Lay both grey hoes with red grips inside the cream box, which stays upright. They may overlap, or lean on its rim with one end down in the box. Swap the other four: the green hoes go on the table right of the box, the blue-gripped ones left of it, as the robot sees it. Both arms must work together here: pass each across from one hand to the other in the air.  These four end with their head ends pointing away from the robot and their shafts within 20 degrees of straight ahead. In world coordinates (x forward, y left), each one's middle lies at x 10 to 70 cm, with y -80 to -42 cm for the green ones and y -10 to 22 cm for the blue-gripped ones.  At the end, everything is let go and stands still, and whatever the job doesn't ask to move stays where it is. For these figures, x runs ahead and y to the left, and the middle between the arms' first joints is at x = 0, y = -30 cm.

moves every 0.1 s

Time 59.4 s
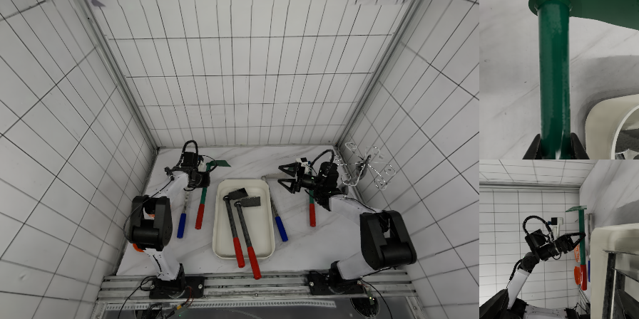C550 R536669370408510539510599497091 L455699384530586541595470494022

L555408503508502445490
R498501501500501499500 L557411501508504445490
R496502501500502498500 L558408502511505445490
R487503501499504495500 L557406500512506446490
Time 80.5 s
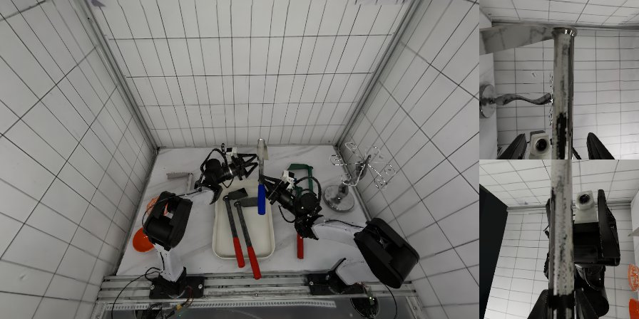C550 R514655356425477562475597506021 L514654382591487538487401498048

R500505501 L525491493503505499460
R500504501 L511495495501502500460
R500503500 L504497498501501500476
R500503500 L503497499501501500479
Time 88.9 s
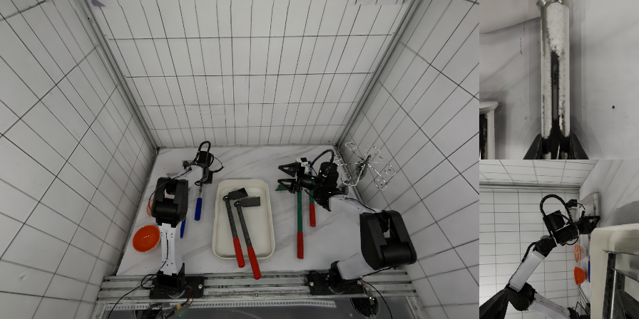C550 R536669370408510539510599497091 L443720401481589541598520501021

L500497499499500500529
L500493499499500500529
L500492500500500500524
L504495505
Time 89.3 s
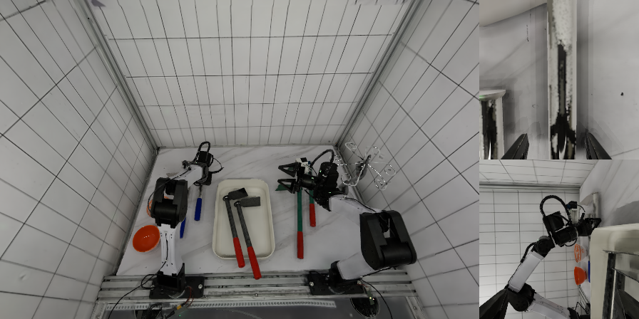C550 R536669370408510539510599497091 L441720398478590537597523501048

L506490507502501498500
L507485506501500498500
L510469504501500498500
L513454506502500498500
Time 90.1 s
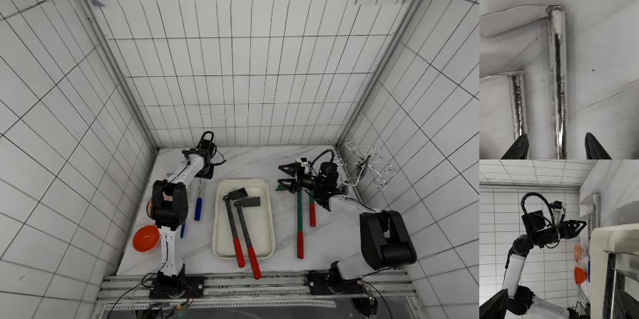C550 R536669370408510539510599497091 L446701395478593531597523498049

L510466522512499497500
L506479520510499497500
L505484519510499497500
L505485520510499497500
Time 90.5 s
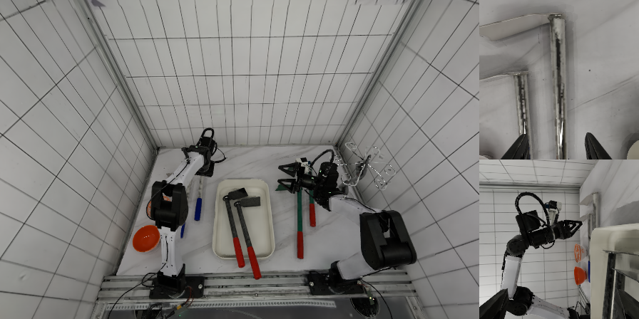C550 R536669370408510539510599497091 L447698395478593531597523498049

L506485522511499497500
L506485522511499497500
L506486521511500497500
L505490518509500498500
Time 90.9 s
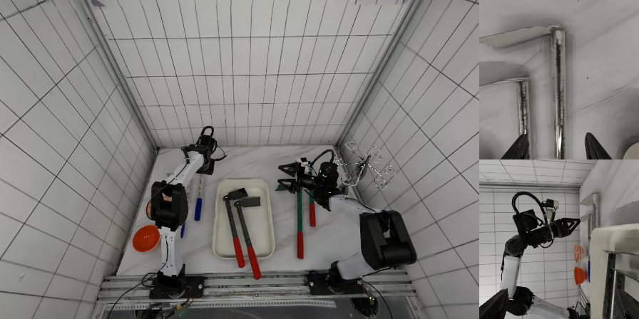C550 R536669370408510539510599497091 L447695397479591535598522500049

L504493513507500498500
L503495509504500499500
L502497505
L501498502
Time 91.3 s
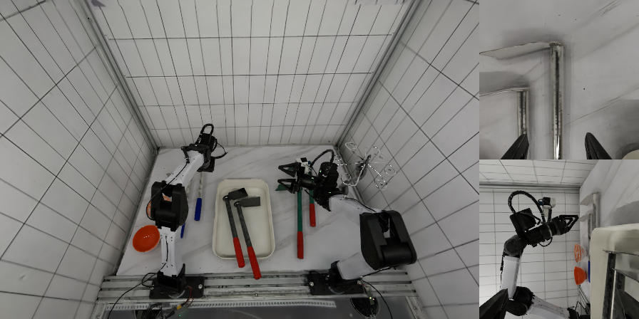C550 R536669370408510539510599497091 L448693401480590540598521501049

hold
L499503498
L499503498
L499503498
L499503498
L499503498
L499503498
L499503498
L499503498
L500503498
L500503498
L500503498
L499502499
L500502499
L500502499
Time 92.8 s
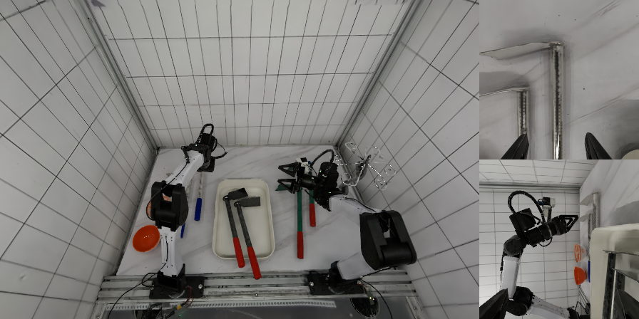C550 R536669370408510539510599497091 L448693400480590540598521501049

hold
hold
hold
hold
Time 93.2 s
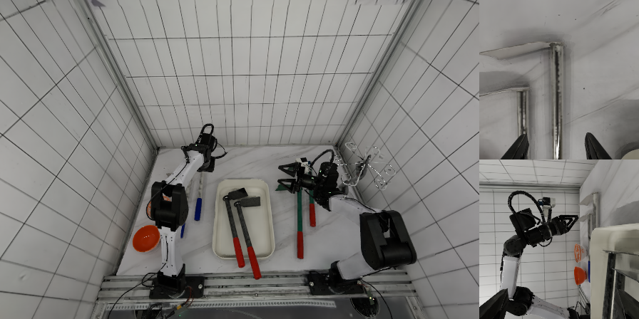C550 R536669370408510539510599497091 L448693400480590539598521501049

done
